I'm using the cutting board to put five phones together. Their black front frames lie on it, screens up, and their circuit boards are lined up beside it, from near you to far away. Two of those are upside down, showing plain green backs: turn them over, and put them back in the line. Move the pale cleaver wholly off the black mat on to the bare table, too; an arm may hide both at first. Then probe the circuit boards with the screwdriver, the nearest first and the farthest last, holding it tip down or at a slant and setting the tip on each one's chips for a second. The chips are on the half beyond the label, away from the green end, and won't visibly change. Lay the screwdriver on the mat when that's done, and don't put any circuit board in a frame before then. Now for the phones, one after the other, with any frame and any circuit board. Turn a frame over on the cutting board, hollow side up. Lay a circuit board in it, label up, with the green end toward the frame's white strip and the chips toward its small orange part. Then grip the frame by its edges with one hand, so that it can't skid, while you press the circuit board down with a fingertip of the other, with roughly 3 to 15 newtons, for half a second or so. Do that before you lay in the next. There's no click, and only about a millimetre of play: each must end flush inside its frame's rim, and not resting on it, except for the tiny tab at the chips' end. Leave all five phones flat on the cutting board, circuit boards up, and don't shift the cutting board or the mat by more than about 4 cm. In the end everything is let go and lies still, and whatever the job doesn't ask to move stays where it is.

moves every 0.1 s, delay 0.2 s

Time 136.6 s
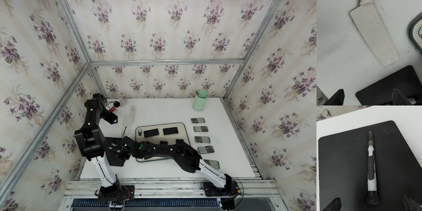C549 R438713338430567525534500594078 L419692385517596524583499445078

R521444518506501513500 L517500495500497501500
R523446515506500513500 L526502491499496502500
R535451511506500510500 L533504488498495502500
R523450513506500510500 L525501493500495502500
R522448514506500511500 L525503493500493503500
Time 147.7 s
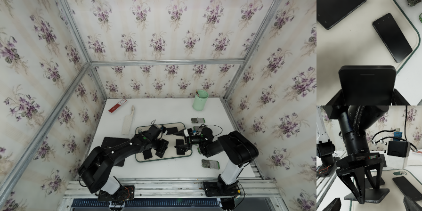C549 R523686343400501499499501600078 L507704342554580525573470439057

R499499502 L518450509529519472500
R499499501 L518448509530520472500
L517447508530520472500
L516445507531520472500
L515445504531520472500
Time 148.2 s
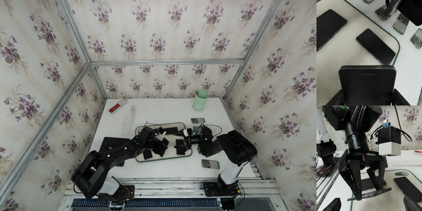C549 R522686343400500498498501600078 L509701343576560525553466422057

L514448502531520473500
L513450501530520474500
L511452500530519475500
L509452499529518476500
L507454498527515479500
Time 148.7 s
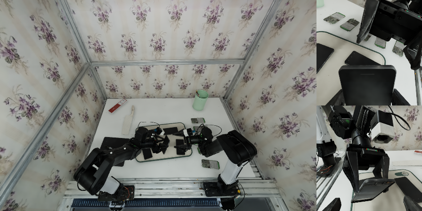C549 R522686343400500498498501600078 L512694343592534519529472409057

L505455497527514479500
L504456496526514479500
L502460496523512482500
L501462495521510485500
L500462495520509486500
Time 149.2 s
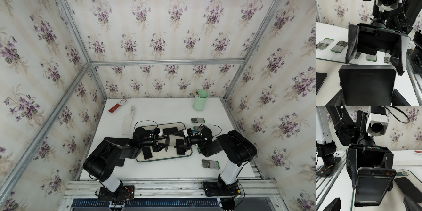C549 R522686343400500498498501600078 L514690343598516510513482403057

L499467496517506489500
L498473497514504491500
L498474498512502493500
L498476499511502494500
L498480499510501495500
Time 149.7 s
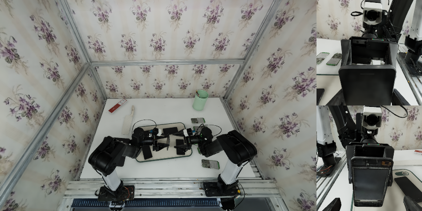C549 R522686343400500498498502600078 L515685342600505504504491401057

L498481500509501496500
L498482500508500496500
L498485500507500497500
L499487500506500497500
L500491500504500498500
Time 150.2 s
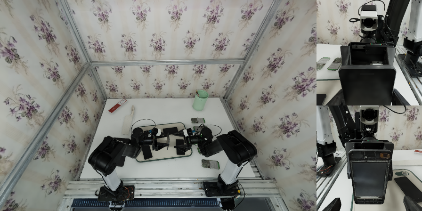C549 R522686343400500498498502600078 L514683342600502503503495400057

L500496500
hold
hold
hold
hold
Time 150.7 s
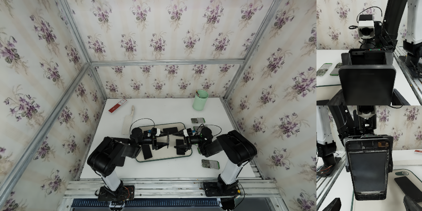C549 R522687343400501498498502600078 L514680342600500503503499400057

hold
R495500500
R489500499
R485501499501500501500
R484501502
R486500506501503502500
R488498507502503502500
R489496508503503502500
